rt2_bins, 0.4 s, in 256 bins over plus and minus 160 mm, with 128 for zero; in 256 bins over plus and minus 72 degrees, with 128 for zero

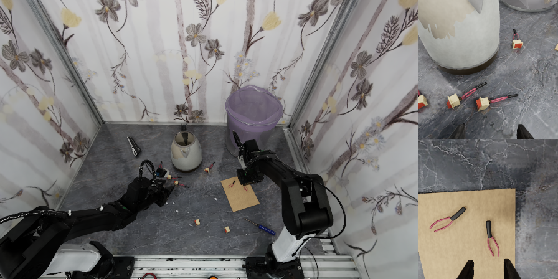R 330 -236 66, 18 5 -98, 24 -97 0, 27. L 292 108 90, 71 -48 -52, -56 -83 0, 42. Camera -114 -52 864, 65 -2 -76, 0 -100 2

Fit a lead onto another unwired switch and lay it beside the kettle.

0 128 128 128 128 128 128 186 66 85 126 129 130 88 143
